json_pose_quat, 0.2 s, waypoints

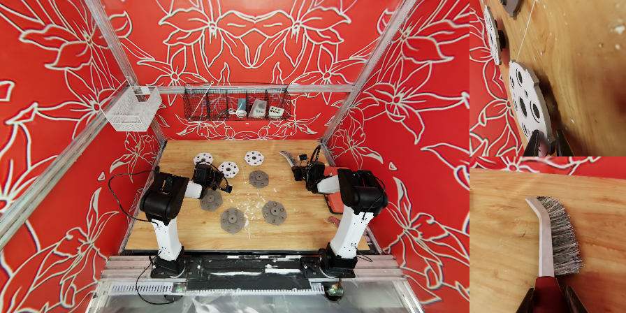R 487 -301 23, 82 18 -54, 21 -98 -1, 30. L 432 145 29, 67 -47 -58, -47 33 -82, 13. Camera -60 64 791, 64 1 -76, 0 -100 -1
{"right": {"position": [0.487, -0.301, 0.023], "rotation": [0.056, -0.872, -0.091, -0.478], "gripper": 0.030}, "left": {"position": [0.432, 0.145, 0.029], "rotation": [0.211, -0.407, 0.789, -0.408], "gripper": 0.013}}

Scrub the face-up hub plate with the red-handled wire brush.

{"right": {"position": [0.478, -0.288, 0.071], "rotation": [0.100, -0.865, -0.076, -0.486], "gripper": 0.000}, "left": {"position": [0.431, 0.145, 0.027], "rotation": [0.208, -0.407, 0.791, -0.406], "gripper": 0.009}}
